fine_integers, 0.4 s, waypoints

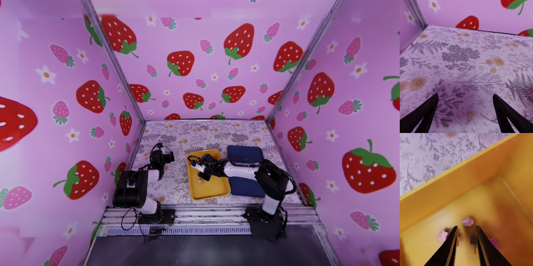R 240 54 40, 20 50 -84, 93 -38 0, 32. L 383 305 64, 86 1 -51, 5 -100 7, 93. Camera -105 60 889, 63 0 -78, -1 -100 0
24015,5420,4015,-22806,-15283,-6634,3232,38286,30465,6424,26927,1276,15377,9340

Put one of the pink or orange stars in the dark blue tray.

24623,6485,2174,-22778,-15255,-6675,3252,38293,30470,6440,26927,1266,15387,9340
